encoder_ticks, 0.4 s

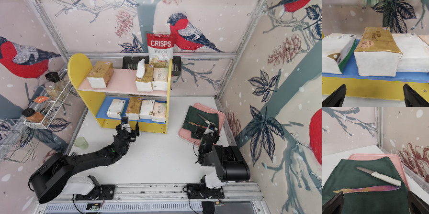R joints -1 88 10 65 23 7, 343 -375 114, 89 -40 -21, -42 -91 -4, 94. L joints -43 78 29 34 -39 -10, 343 133 186, 98 -5 -21, -5 -100 -1, 87. Camera -112 -53 899, 64 -1 -77, -1 -100 0
2033,3049,2164,2792,2304,2130,94,1559,2937,2379,2435,1608,1940,87

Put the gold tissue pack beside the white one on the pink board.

2033,3049,2164,2792,2304,2130,94,1561,2936,2377,2422,1613,1941,86
